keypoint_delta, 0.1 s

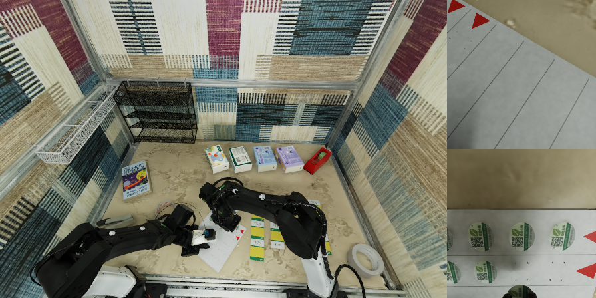R 6 795 330, 3 100 -1, 81 -3 -58, 12. L -75 818 263, 66 75 -2, -3 1 -100, 0. Camera 834, -1 72 69, 100 1 0

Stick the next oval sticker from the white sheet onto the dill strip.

R540472498500500497492501506 L497504498495503499495504499
